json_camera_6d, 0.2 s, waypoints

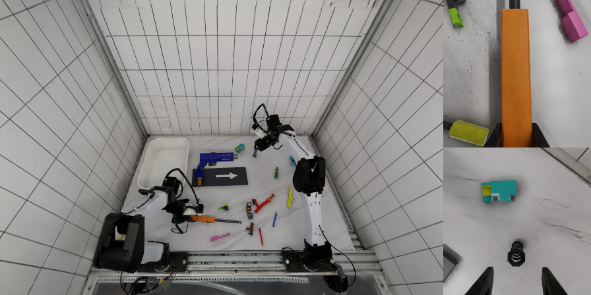R 216 -12 1038, -31 27 91, 79 -47 40, 44. L -138 327 834, 50 62 61, -10 74 -67, 22. Camera 893, 0 -65 -76
{"right": {"position": [0.216, -0.012, 1.038], "rotation": [-0.534, -0.843, 0.065, 0.787, -0.468, 0.401], "gripper": 0.044}, "left": {"position": [-0.138, 0.327, 0.834], "rotation": [0.862, -0.270, -0.428, -0.099, 0.740, -0.665], "gripper": 0.022}}

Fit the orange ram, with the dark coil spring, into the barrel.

{"right": {"position": [0.210, -0.006, 1.054], "rotation": [-0.534, -0.843, 0.068, 0.789, -0.468, 0.397], "gripper": 0.044}, "left": {"position": [-0.138, 0.327, 0.834], "rotation": [0.860, -0.270, -0.433, -0.106, 0.735, -0.669], "gripper": 0.000}}
